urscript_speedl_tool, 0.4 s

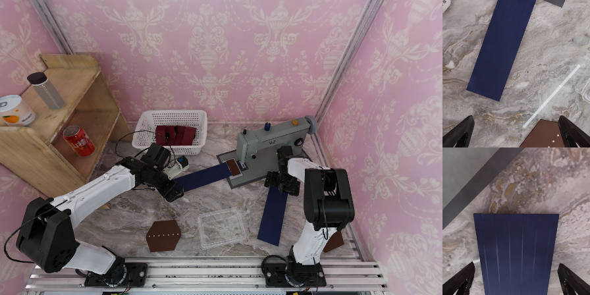R 257 843 454, 4 99 13, 94 1 -34, 94. L -185 735 409, 31 91 26, 66 -1 -75, 94. Camera 867, 0 77 63, 100 0 0

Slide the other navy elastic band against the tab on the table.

speedl(in_tool([-0.003, 0.001, 0.011, 0.00, 0.00, 0.00]), a=5) # right
rq_move(0) # right
speedl(in_tool([0.000, 0.000, 0.000, 0.00, 0.00, 0.00]), a=5) # left
rq_move(0) # left
